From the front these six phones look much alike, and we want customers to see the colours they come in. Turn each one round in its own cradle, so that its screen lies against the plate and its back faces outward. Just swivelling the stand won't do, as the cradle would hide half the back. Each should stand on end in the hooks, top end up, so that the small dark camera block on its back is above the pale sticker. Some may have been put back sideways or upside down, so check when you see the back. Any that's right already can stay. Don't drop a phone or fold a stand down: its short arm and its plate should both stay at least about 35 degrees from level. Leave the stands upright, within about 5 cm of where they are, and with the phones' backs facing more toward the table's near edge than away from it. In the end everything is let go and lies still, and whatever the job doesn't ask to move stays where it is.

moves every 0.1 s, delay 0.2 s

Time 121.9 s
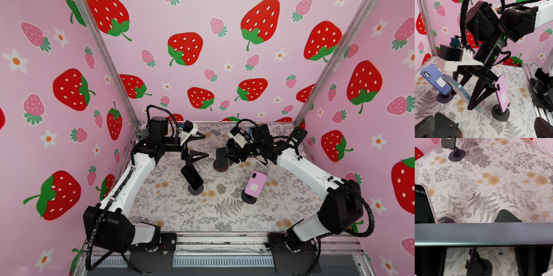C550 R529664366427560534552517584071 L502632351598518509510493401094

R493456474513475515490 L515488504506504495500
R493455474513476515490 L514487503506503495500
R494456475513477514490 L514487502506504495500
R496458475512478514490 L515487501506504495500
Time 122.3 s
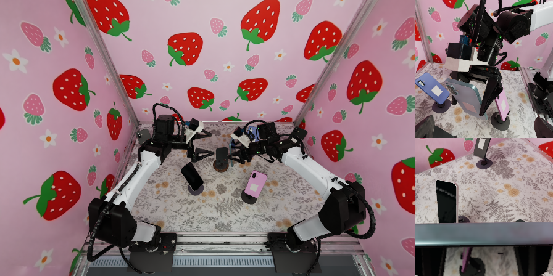C550 R528659362417552520532516593071 L507631353599515506507493400094

R496465479509483511490 L511489501506503496500
R496470480508485510490 L509488501506503496500
R496473482507486510490 L509488500506503497500
R497473483506486510490 L510489500505503497500
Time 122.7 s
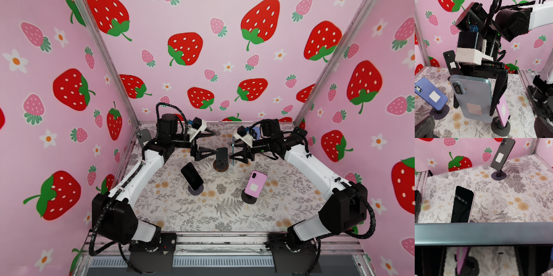C550 R528653358412545511518511598071 L510631353599513504505494400094

R498473484506486510490 L510488499506504496500
R497477486505488509490 L508485499507503496500
R497480486505488508490 L507485499507503496500
R497481487505489508490 L507486498506503496500
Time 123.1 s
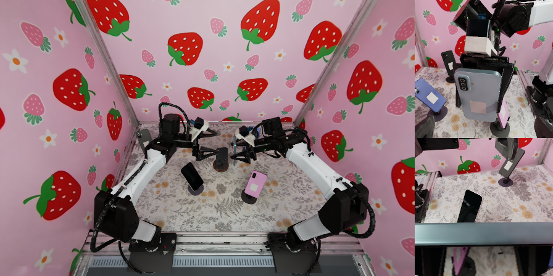C550 R529649357409541506510507599071 L512632354599512502503493400094

R497482489504491508490 L506486498506503497500
R497483489503492507490 L505486497506503497500
R496484490502494507490 L504486497506503497500
R496485491501494507490 L504486497506503497500
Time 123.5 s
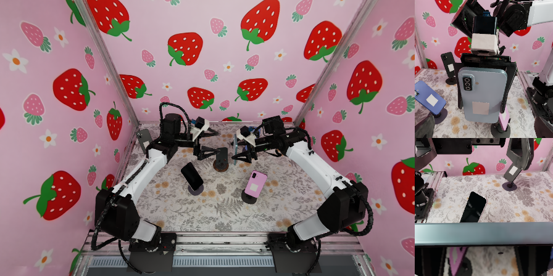C550 R529648356408540503505504600071 L512632354599512502502493400094

R496485491501495507490 L504486497506502497500
R497485491501495506490 L503486498506502497500
R497486493501496506490 L502489498504501498500
R498488494502497505490 L501492499503501499500
